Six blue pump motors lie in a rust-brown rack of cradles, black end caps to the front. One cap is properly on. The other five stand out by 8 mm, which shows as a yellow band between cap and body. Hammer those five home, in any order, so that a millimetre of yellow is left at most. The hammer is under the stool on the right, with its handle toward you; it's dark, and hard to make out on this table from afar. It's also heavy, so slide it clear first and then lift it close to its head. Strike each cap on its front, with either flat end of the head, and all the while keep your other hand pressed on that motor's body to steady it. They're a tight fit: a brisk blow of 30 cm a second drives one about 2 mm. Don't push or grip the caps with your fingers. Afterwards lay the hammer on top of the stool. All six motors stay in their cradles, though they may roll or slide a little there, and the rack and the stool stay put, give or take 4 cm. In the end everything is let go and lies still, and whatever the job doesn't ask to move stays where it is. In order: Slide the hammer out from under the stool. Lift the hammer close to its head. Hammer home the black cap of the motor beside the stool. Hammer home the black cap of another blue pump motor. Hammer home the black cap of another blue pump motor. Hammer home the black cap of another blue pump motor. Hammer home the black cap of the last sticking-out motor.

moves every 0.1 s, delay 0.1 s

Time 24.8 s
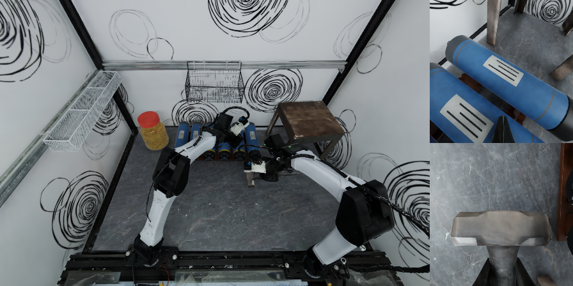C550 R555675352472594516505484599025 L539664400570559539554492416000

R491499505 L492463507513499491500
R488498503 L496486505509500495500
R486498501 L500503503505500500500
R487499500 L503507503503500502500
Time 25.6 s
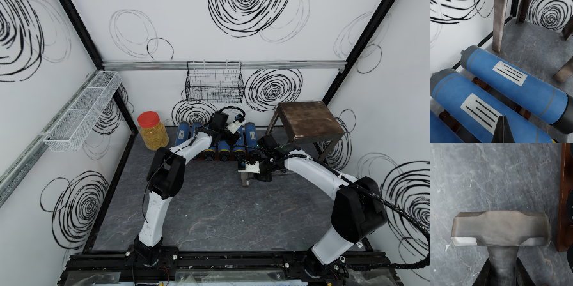C550 R549676352472595516504484599025 L536662401571555543554497416000

R488498502 L502525503499499506500
R488498502 L501517503499499504500
R488498503 L501515503499498504500
R493498518 L501515503499498504500
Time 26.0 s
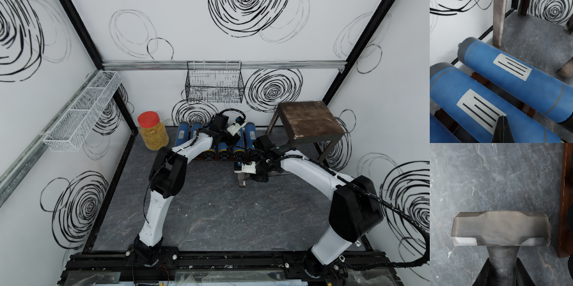C550 R545676351472595516504485599025 L536665401570557543553498416000

R497498533 L501515503499498504500
R501498545 L501515503499498504500
R504497549 L501515503498498503500
R507497516 L501514502498498503500
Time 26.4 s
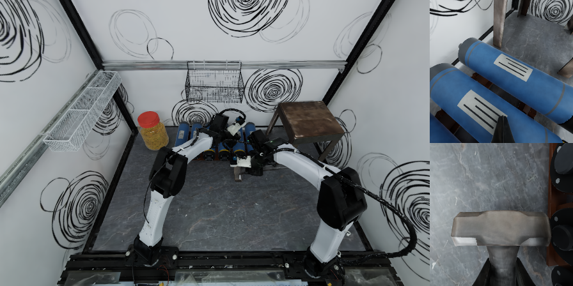C550 R541676361471594516505485599025 L536665402570557543554499416000

R505497487 L500514500498499503500
R505495473504501501490 L499514498497499503500
R505492460503501500490 L499514497497499503500
R504485480 L499513497497500502500
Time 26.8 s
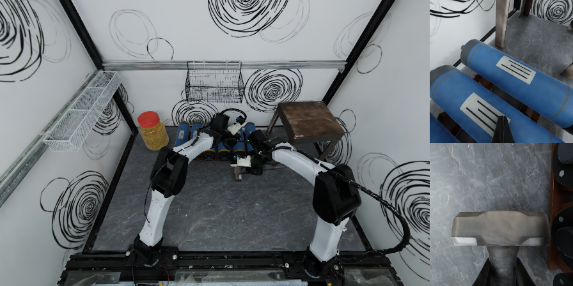C550 R543680359473595514505487599025 L536665403569557545554500416000

R501481509504500502490 L499513497497500502500
R502483536505500503490 L499513497497500502500
R503486549505500503490 L499513497497500502500
R503494521503500502490 L499513497497500502500
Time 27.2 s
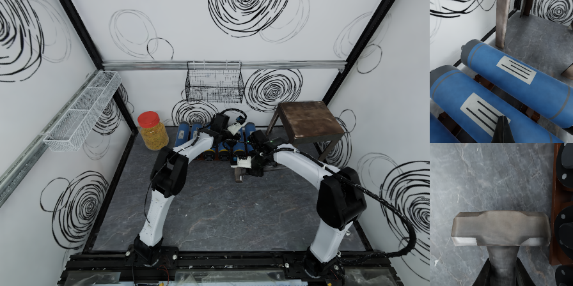C550 R542676360472595515505486599025 L536665403569557545555500416000

R503499488 L499513497497500502500
R503496473504500500490 L499513497497500502500
R504492460504501500490 L499513497497500502500
R503484480503500501490 L499513497497500502500
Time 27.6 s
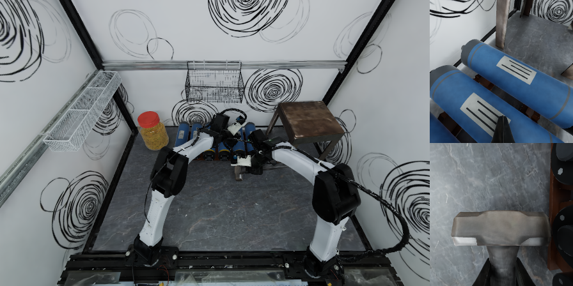C550 R543680360473595514505487599025 L536665403569557545555500416000

R501480509504500502490 L499513497497500502500
R501482538505501503490 L499513497497500502500
R503486551505501503490 L499513497497500502500
R504494522503500502490 L499513497497500502500
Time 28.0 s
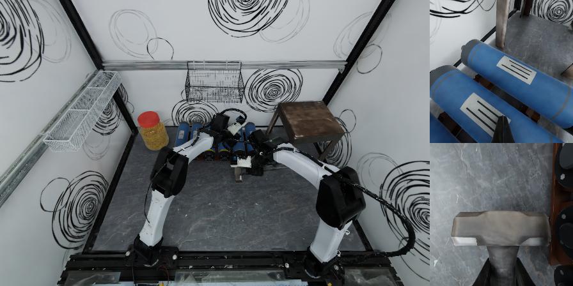C550 R542676361472595515505486599025 L536665403569557545555500416000

R503500487 L498513497497500502500
R503497472504500500490 L498512497497500502500
R504493459504500500490 L499513497497500502500
R503484480503500501490 L499513497497500502500
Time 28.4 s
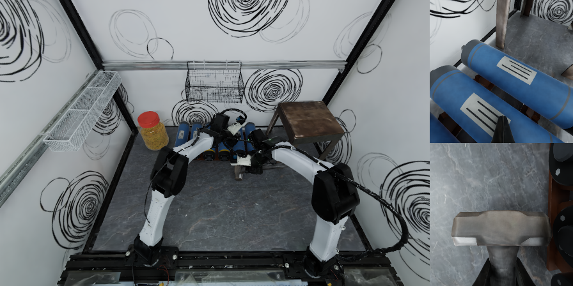C550 R543680360473595514506487599025 L536665403569557545555500416000

R501479510504500502490 L498513497497500502500
R501481538506501503490 L498512496497500502500
R502485551505501503490 L498512496497500502500
R504494535503500502490 L498512496496500502500
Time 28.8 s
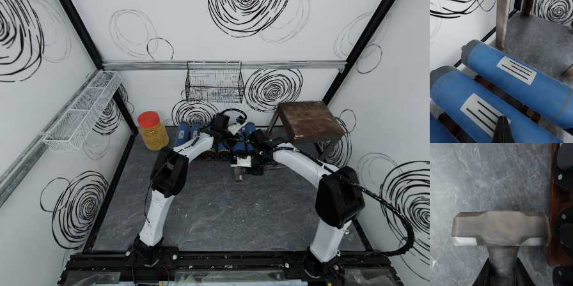C550 R542676361472595515505485599025 L536665403569557545555500416000

R504500505 L498512496496500502500
R505497494505500500490 L498512496497500502500
R505494487506501501490 L499511497497500502500
R505490481505501500490 L499511497497500502500
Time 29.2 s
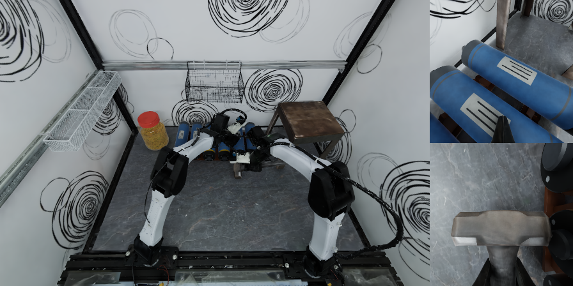C550 R542679364472595513505488599025 L536665403569557545555500416000

R504483479505501501490 L499511497497500502500
R501478481505500502490 L499512497497500502500
R500479483505500502490 L499511497497500502500
R501483485504500502490 L499511496497500502500
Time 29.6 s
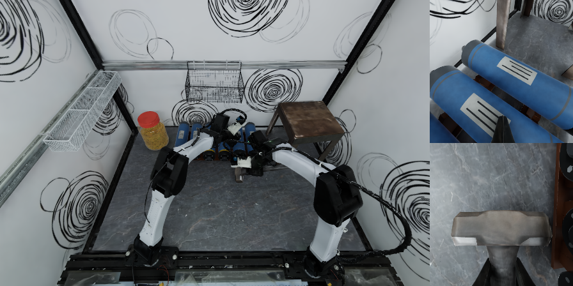C550 R542679359473595514505487599025 L536665403569557545555500416000

R503487485503500501490 L498511497497500502500
R504490484 L498512497497500502500
R503489485 L499512496497500502500
R503487488 L499511496497500502500
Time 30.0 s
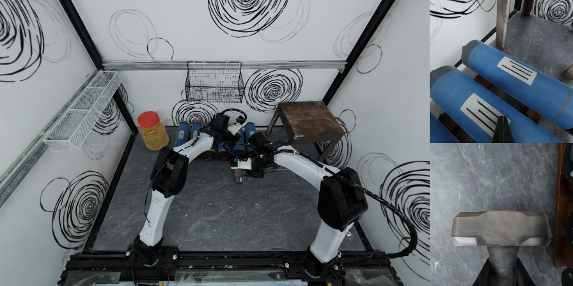C550 R542679357472595515505486599025 L536665403569557545555500416000

R503485491503500501490 L498512497497500502500
R504485493503500501490 L498511497497500502500
R504486493503500501490 L499511496497500502500
R504487493 L499511497497500502500
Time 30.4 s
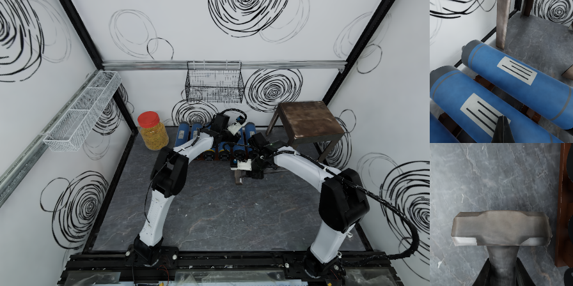C550 R542678356472595515505486599025 L536665403569557545555500416000

R504487493 L499511497497500502500
R504487493 L499511496497500502500
R504488494 L499511497497500502500
R503492496 L499511497497500502500
R502498497 L499511497497500502500
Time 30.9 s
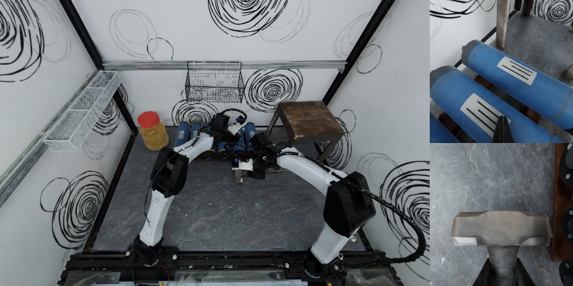C550 R543675355471594517505483598025 L536665403569557545555500416000

R502504498 L499511497497500502500
R502506498 L498511497497500502500
R501504499 L499511497497500502500
R500503501 L499511496497500502500
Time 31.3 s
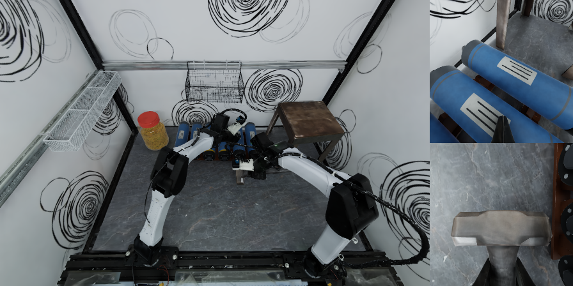C550 R543674354471594517505483598025 L536665403569557545555500416000

R500502501 L499511497497500502500
R500502501 L498511497497500502500
R500502501 L498511497497500502500
R500502501 L499511496497500502500
R500502501 L499511496497500502500
R500502501 L499511496497500502500
R500502501 L499511497497500502500
R500502501 L498511497497500502500
R500501501 L499511497497500502500
R497502501 L498496497500500497500
R494502501 L497481497502500493500
R492502501 L496471496504500490500
R488502501 L484462496503500491500
R485502501 L472454497503501492500
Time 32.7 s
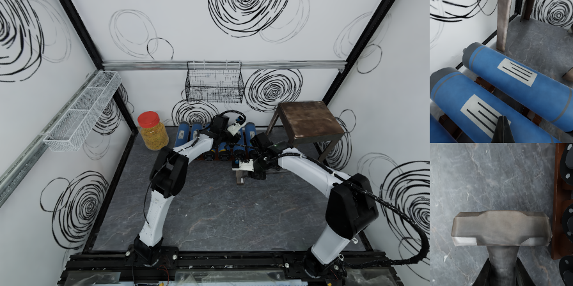C550 R543674354472594517505483598025 L537665404570553547555501417000

R487501502 L475454496502501493500
R487499504 L468449498503501493500
R486497506 L466441499505501493500
R484496506 L464431498508502492500
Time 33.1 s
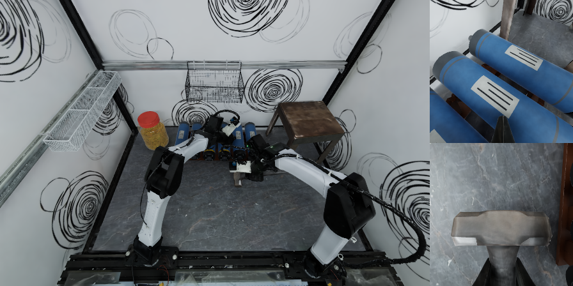C550 R540676352472595515504485599025 L529667402569557544556496418000

R486496507 L474428499510503492500
R489495507 L484430501512503491500
R488494508502502502490 L485428500513504491500
R490494509502502502490 L490428499513504490500
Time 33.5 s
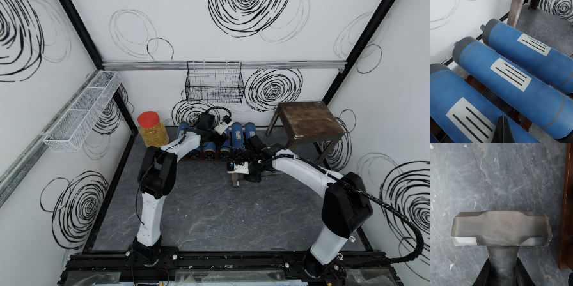C550 R538676351473595515504485599025 L521666402568559543558493419000

R490494509 L492429499514504490500
R487495508 L493441501514503490500
R484495507 L494454501515503490500
R481495507 L495462501514503492500
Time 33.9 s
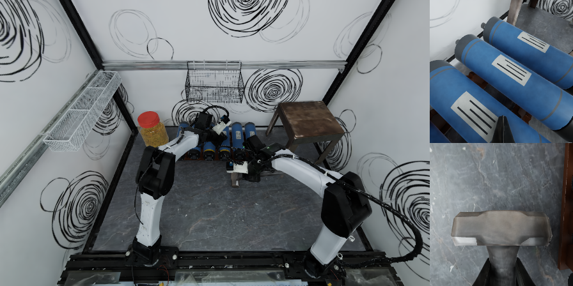C550 R537676351473595515505485599025 L519665402569559542557492418000

R480494507 L495470501511503495500
R480494508 L495478501508502498500
R481494508503501501490 L495486501506501500500
R482494508503502501490 L495493502504501501500
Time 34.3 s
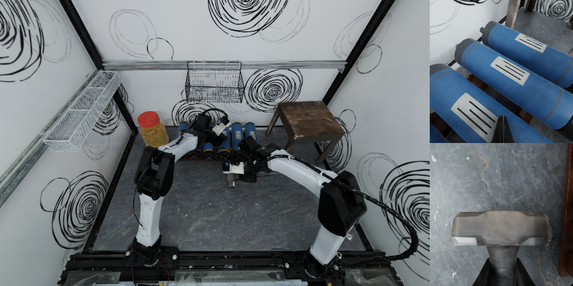C550 R533677351472595515504486599025 L519665401570556543555495417000

R482495508502502501490 L495500501502501502500
R482495508502502501490 L495506501501500503500
R482494508502502501490 L495513501499500504500
R482494507502502501490 L494512501499499504500
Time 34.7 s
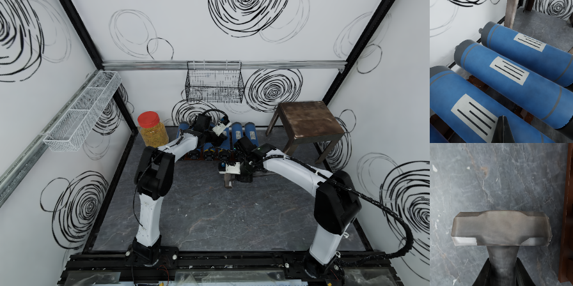C550 R529677351472595515504485599025 L519665402571556543553498416000

R482494506 L493511501498498504500
R487494520 L492511501497498504500
R492494535 L491511501497498504500
R496494548 L491511501497497504500
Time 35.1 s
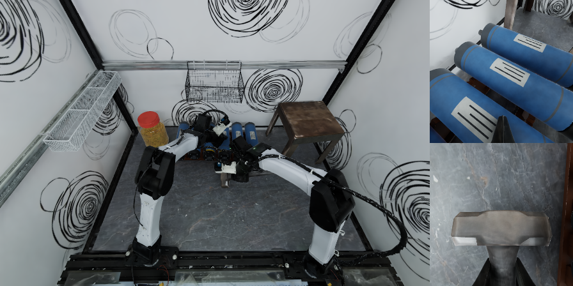C550 R525677352472595515504486599025 L519665402571556544553499415000

R499494553503501501490 L491511499497498503500
R501494522 L491511499496497503500
R500494488 L490511499496497503500
R499493474504501501490 L491511499496497503500
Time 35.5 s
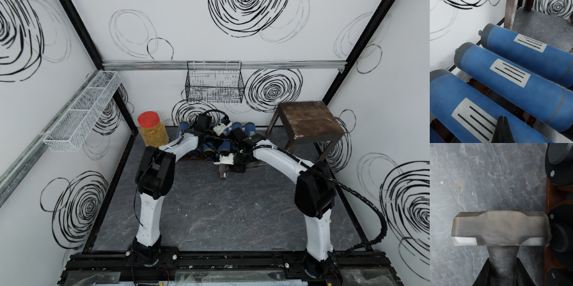C550 R523678363472595514504487599025 L519665402571556544552500415000

R500489461503501501490 L491511499496497503500
R497478484504501502490 L491511499496497503500
R493470516506501505490 L491511499496497503500
R493470546508502506490 L491511499496497503500
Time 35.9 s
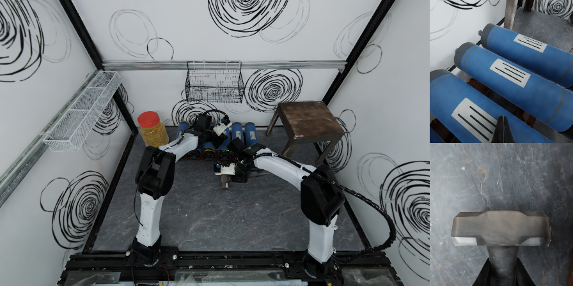C550 R525682352477597510503490599025 L519665402571556544552500415000

R497474559508502505490 L491511499496497503500
R499488530505501503490 L491511499496497503500
R500500490 L491511499496497503500
R500498473503501500490 L490511499496497503500
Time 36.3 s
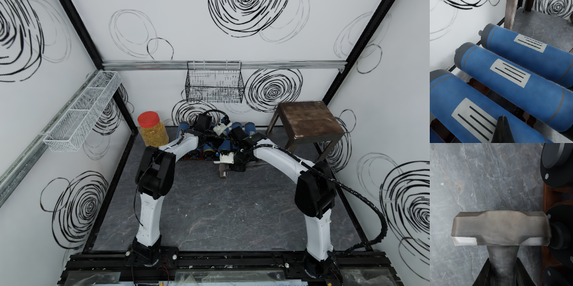C550 R523677363472595514504486599025 L519665402571555544552500415000

R500492461503502500490 L490511499496497503500
R497478484504501502490 L491511499496497503500
R493468516507501505490 L491511499496498503500
R493468547509502507490 L491511499496498503500
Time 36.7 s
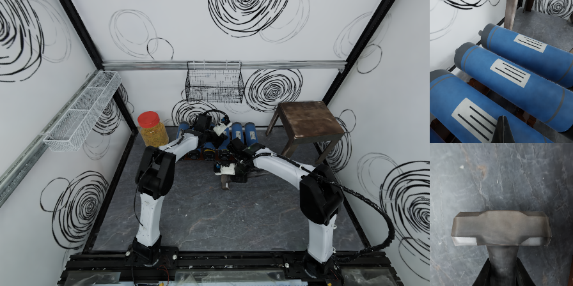C550 R525683352477597510503491600025 L519665402571555544552500415000

R497473560508502506490 L491511499496498503500
R499487530505501503490 L492511498496498503500
R500500490 L492511498496498503500
R499498473503501500490 L492511498496498503500
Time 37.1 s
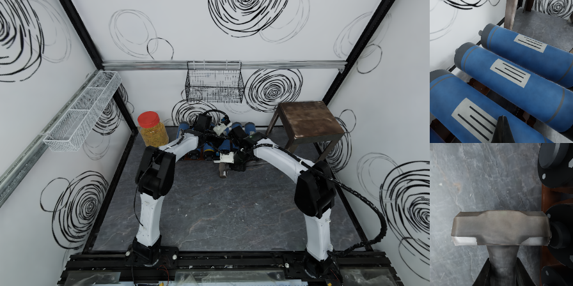C550 R523677364472595515504486599025 L519665402571555544552500415000

R499492461503501500490 L492511498496498503500
R496478484504501502490 L491511498496498503500
R493468516507501505490 L491511498496498503500
R493467547509502507490 L491511498496498503500
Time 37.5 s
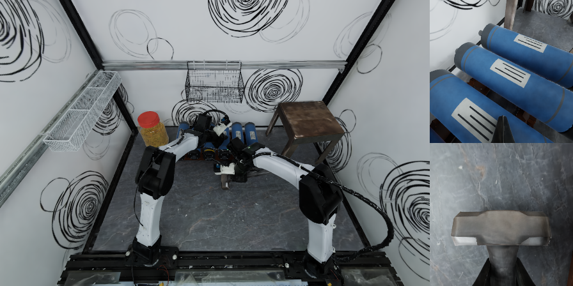C550 R525683353477597510502491600025 L519665402571555544552500415000

R497472560508502506490 L492511498496498503500
R500487545505502503490 L492511498496498503500
R501500507 L492511498496498503500
R501499494504501500490 L491511498496498503500
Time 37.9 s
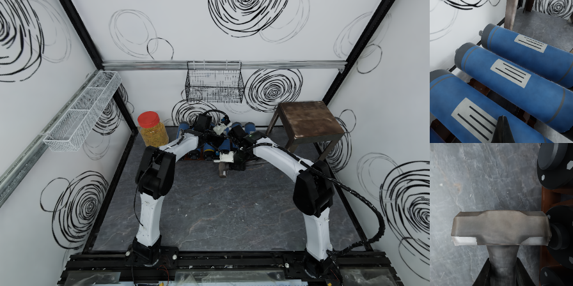C550 R523676364472595513504487599025 L519665403571555544553500415000

R500495487504502501490 L491511498496498503500
R501488483504502501490 L492511498496498503500
R497475482505501502490 L492511498496498503500
R493467487508501505490 L492511498496498503500
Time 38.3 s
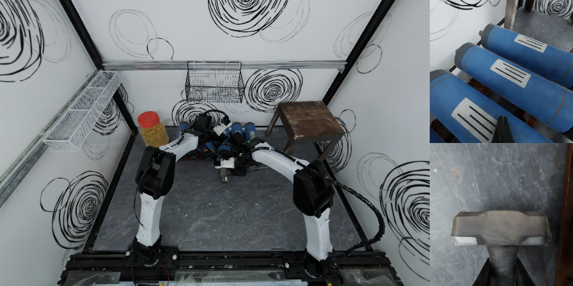C550 R526684360476597510504490599025 L519665403571555544553500415000

R492466491508501506490 L491511498496498503500
R494471493507501505490 L491511498496498503500
R497478493505502503490 L491511498496498503500
R498482491504502502490 L492511498496498503500
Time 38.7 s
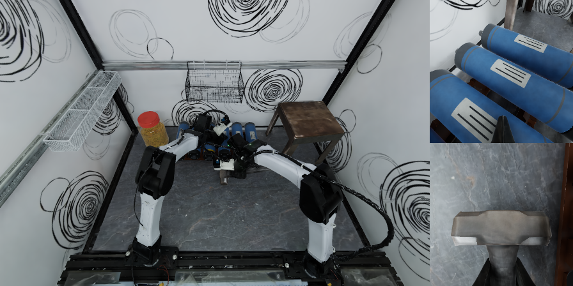C550 R524680357474595514504487599025 L519665403571555544553500415000

R499483491504501502490 L492511498496498503500
R498480494504501502490 L492511498496498503500
R498477498505501503490 L491511498496498503500
R498475501506501503490 L491511498496498503500
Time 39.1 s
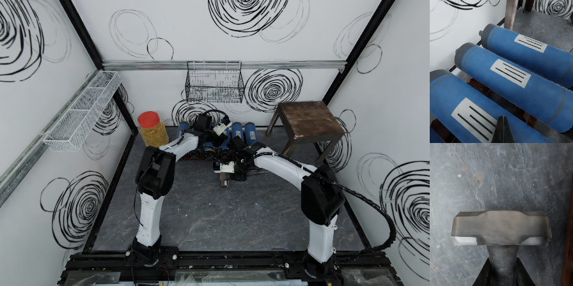C550 R524681354475596512504488599025 L519665403571555544553500415000

R498476501506501503490 L491511498496498503500
R498476501505501503490 L492511498496498503500
R498477501505501503490 L492511498496498503500
R498478501505501503490 L492511498496498503500
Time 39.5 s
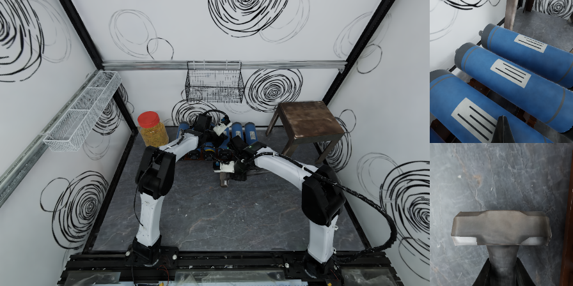C550 R524680354474596513504488599025 L519665403571555544553500415000

R498480500505501503490 L492511498496498503500
R498486500503501502490 L491511498496498503500
R499495500 L491511498496498503500
R500504500 L491511498496498503500
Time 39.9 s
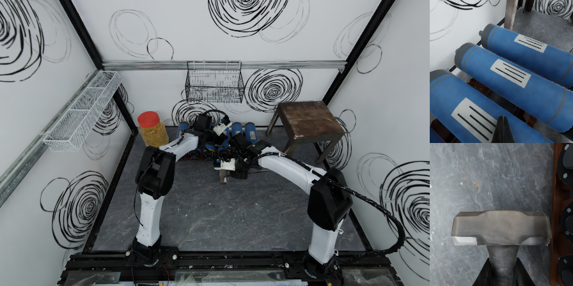C550 R524674354471594518505483598025 L519665403571555544553500415000

R501507501 L492511498496498503500
R500507501 L492511498496498503500
R500507501 L492511498496498503500
R500507501 L491511498496498503500
R500506501 L491511498496498503500
R500506501 L491511498496498503500
R500506501 L492511498496498503500
R500506501 L492510498496498503500
R500505501 L492511498496498503500
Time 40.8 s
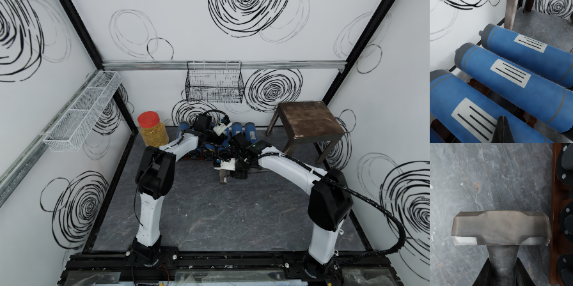C550 R524674354471594518506483598025 L519665403571555544552500415000

R500502501 L491511498496498503500
L491511498496498503500
R500497501 L492511498496498503500
R500497501 L492511497496498503500
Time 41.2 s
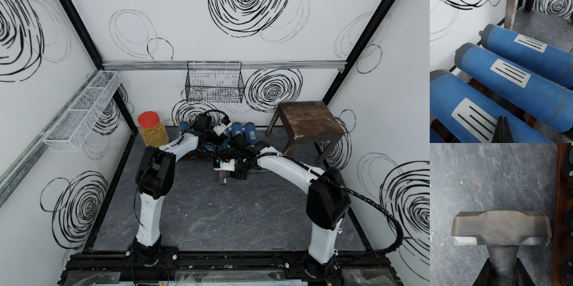C550 R524676354472595517505484599025 L519665403571555544552500415000

R500498501 L492511498496498503500
R500498501 L491510498496498503500
R500498501 L491511498496498503500
R500498501 L492511498496498503500
R499498500 L492511498496498503500
R499498500 L492511498496498503500
R499498500 L491511498496497503500
R497498500 L490495498499498498500
R494498500501500501490 L489480498501498494500
R492498500 L490470497503498491500
R488498500501500502490 L477462496502498491500
R485499500501500503490 L465454496502498492500
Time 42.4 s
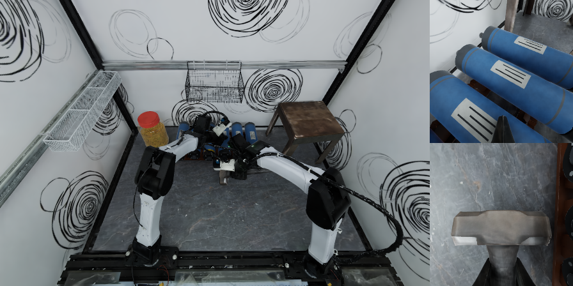C550 R523676354472595517506484599025 L519665402572553545553500415000

R486499501501500503490 L467455497502498494500
R485499502501500503490 L464450497504499495500
R483499503501500504490 L467441496507501494500
R481500503501500504490 L468428495511503492500
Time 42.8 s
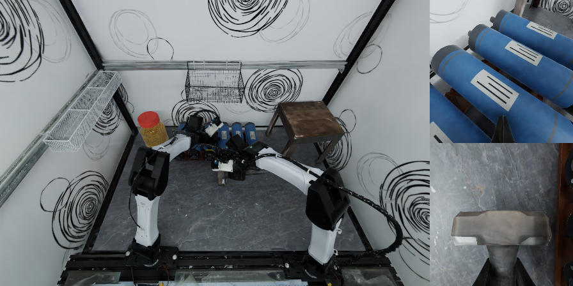C550 R521675353472594517506484599025 L509667401570557543557493418000

R483500503501499504490 L474430497512503492500
R483500502501499504490 L474427497514503492500
R482500503501500504490 L485443495515505492500
R480500503501500505490 L490456495515505492500
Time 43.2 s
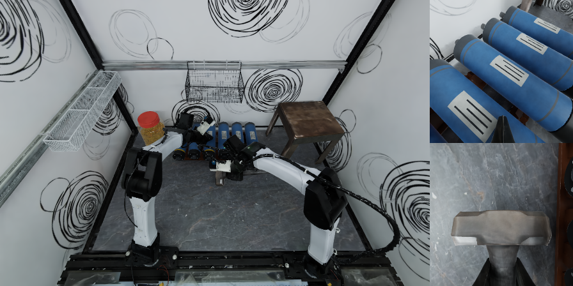C550 R519676353471594517506484599025 L499665401569559543558490419000

R477499503501499505490 L495465498515505494500
R477499502501499505490 L497472501513504497500
R477498502501499505490 L497479501510503499500
R477498502501500506490 L497487501507502501500
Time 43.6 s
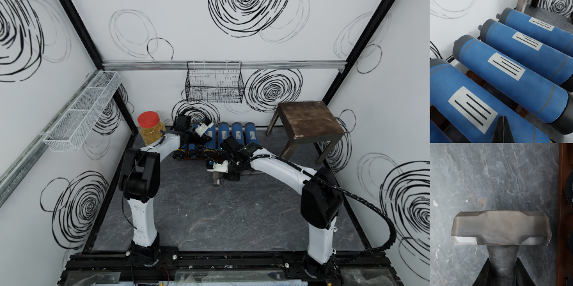C550 R515676353470594517506484599025 L498665399571556542555493417000

R477498502501500506490 L497494501505501502500
R476498502501500506490 L496501501504500503500
R476498503501499506490 L496508501502500504500
R475498503501499507490 L494514502500499505500
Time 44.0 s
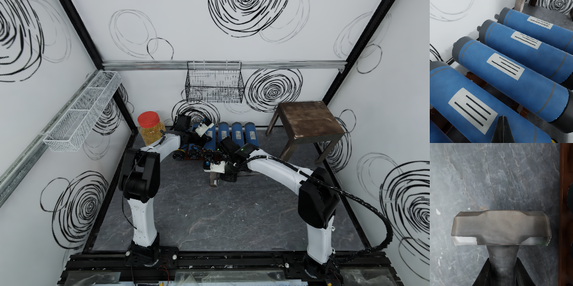C550 R512677352469593517507485599025 L498665399571556543554496416000

R476497503502499507490 L494514501500499505500
R475497503502499507490 L493513500498498504500
R479496517502499506490 L493513499497497504500
R483495533502499506490 L492513499497497504500
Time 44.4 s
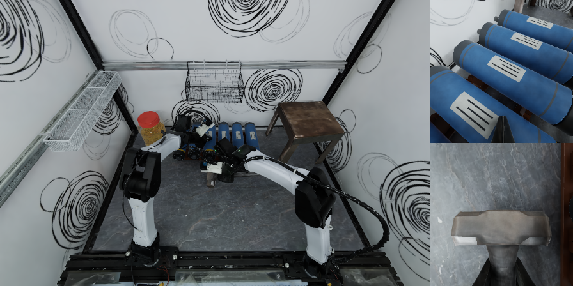C550 R508677352467593517507485599025 L499665400571555544552499415000

R487495546502500505490 L492513498496497504500
R494495550502499505490 L492513498496497504500
R499496520501499503490 L492513498496497504500
R500497488 L492513498496497504500
